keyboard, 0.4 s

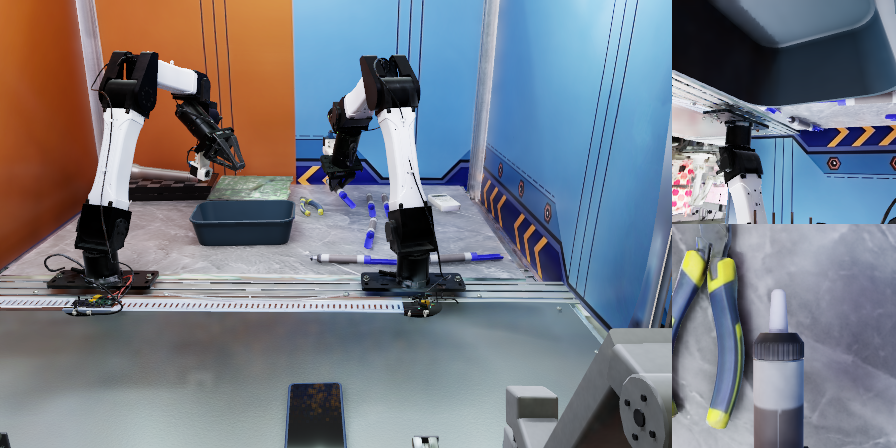R 1 409 1435, -17 88 45, 93 0 36, 18. L -240 314 1290, 68 65 -34, 42 3 91, 24. Camera 491, 0 34 94, 100 0 0

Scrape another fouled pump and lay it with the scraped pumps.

R> d20 f6 w35 k2 e8 l1 x18 L> d32 f12 s16 x24
